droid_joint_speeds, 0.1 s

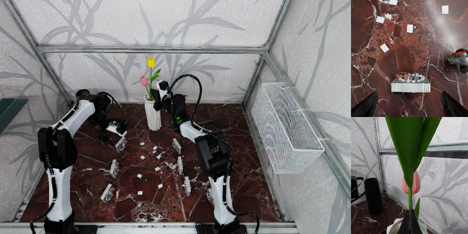R joints 23 124 89 43 -21 3, 553 -5 282, 70 70 13, 71 -70 -1, 2. L joints -8 131 119 -84 24 112, 409 176 101, -16 -39 -91, -88 47 -5, 87. Camera -102 -110 867, 64 -1 -76, 0 -100 1

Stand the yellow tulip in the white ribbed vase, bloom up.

[0.01, 0.02, -0.04, 0.04, 0.02, 0.03, 1.00, 0.00, 0.00, 0.00, 0.00, 0.00, 0.00, 0.06]
